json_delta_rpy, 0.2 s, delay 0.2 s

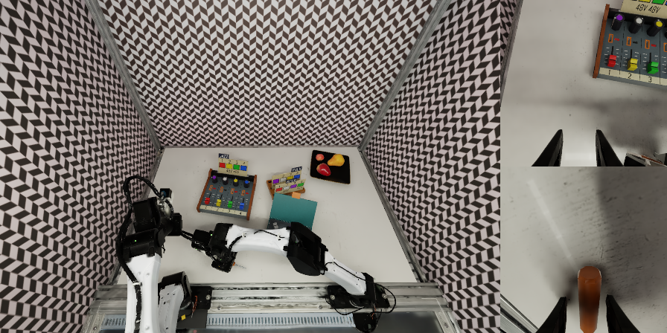R 118 156 13, 0 0 -100, 94 -33 0, 36. L 214 335 188, 65 0 -76, 0 -100 0, 31. Camera -123 71 879, 64 0 -77, -1 -100 0

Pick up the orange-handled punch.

{"right": {"position": {"x": 0.3, "y": 0.3, "z": 0.0}}}
